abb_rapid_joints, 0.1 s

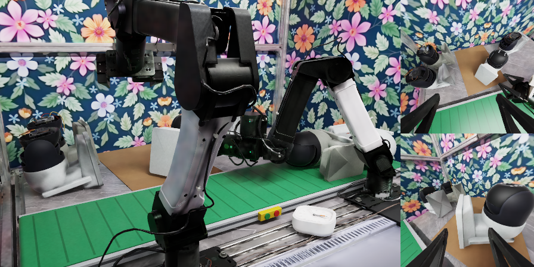R joints 54 120 47 74 23 10, 359 60 128, 86 50 0, 50 -85 -18, 70. L joints 2 65 74 -46 16 11, 334 263 314, 78 -25 -58, -31 -95 0, 96. Camera -436 544 411, 81 -51 -27, -53 -85 1
T_ROB_R: MoveAbsJ [54.4,119.6,46.6,73.9,23.2,9.9], vmax, fine, tool0;
T_ROB_R: g_MoveTo 70.3;
T_ROB_L: MoveAbsJ [2.0,65.0,74.4,-45.7,15.7,10.7], vmax, fine, tool0;
T_ROB_L: g_MoveTo 95.8;

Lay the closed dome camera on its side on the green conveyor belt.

T_ROB_R: MoveAbsJ [53.2,122.6,53.3,70.2,21.6,9.9], vmax, fine, tool0;
T_ROB_R: g_MoveTo 70.4;
T_ROB_L: g_MoveTo 96.0;
